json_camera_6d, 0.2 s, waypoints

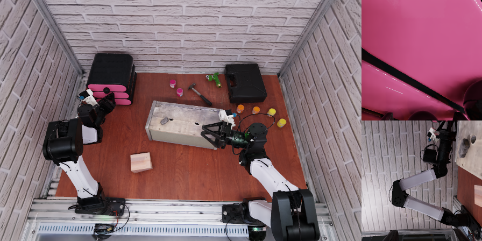R 92 41 804, -97 -23 12, -1 51 86, 47. L -353 -113 1041, 18 -75 63, 74 -31 -59, 53. Camera 961, 1 -48 -88
{"right": {"position": [0.092, 0.041, 0.804], "rotation": [0.258, -0.833, 0.490, -0.009, 0.505, 0.863], "gripper": 0.047}, "left": {"position": [-0.353, -0.113, 1.041], "rotation": [-0.643, -0.579, -0.502, 0.744, -0.314, -0.590], "gripper": 0.053}}

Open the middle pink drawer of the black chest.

{"right": {"position": [0.092, 0.041, 0.804], "rotation": [0.265, -0.830, 0.491, -0.002, 0.508, 0.861], "gripper": 0.048}, "left": {"position": [-0.353, -0.111, 1.043], "rotation": [-0.640, -0.581, -0.502, 0.746, -0.317, -0.585], "gripper": 0.053}}
